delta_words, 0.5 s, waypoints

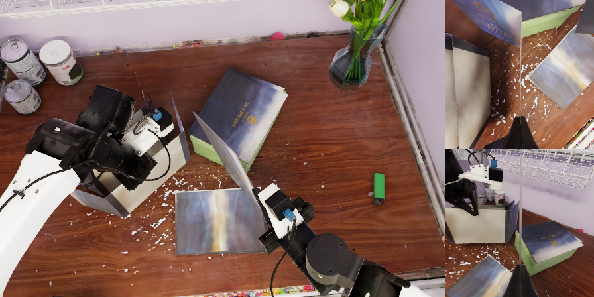R 51 633 213, -57 17 80, 80 -12 59, 2. L -170 682 292, 24 94 25, 71 1 -71, 1. Camera 874, -2 90 43, 100 2 0

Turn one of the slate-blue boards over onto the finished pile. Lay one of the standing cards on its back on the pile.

R left 17 down 51 near 35 tipaway 11 cw 3 tipright 26 close 2 L right 0 close 1
